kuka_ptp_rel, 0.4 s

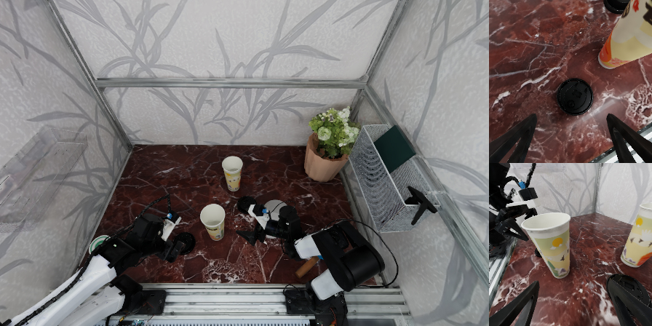R joints 24 89 15 56 -43 -10, 248 -65 114, 35 91 -23, 93 -36 -4, 94. L joints -30 44 26 -39 0 2, 184 199 93, 47 -27 -84, -52 -86 -2, 94. Camera -121 -62 894, 64 0 -77, 0 -100 0

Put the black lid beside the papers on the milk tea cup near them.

R: PTP_REL {A1 1.83, A2 2.35, A3 1.69, A4 1.53, A5 -2.73, A6 0.12}
L: PTP_REL {A1 0.57, A2 0.00, A3 -0.01, A4 -0.06, A5 0.30, A6 0.49}
